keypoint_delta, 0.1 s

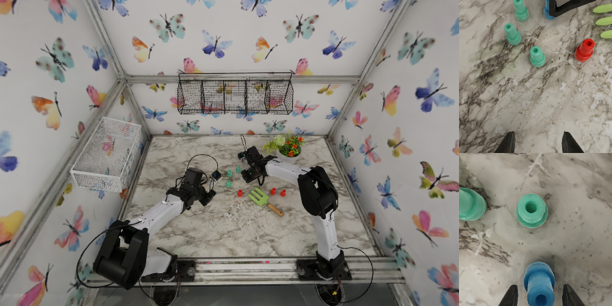R 101 855 552, -22 91 35, 83 -1 55, 36. L -76 785 426, 43 75 51, 66 13 -74, 42. Camera 887, 1 77 64, 100 -1 0

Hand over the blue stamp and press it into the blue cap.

R501478499505501501497500496 L500500500503501496497500503
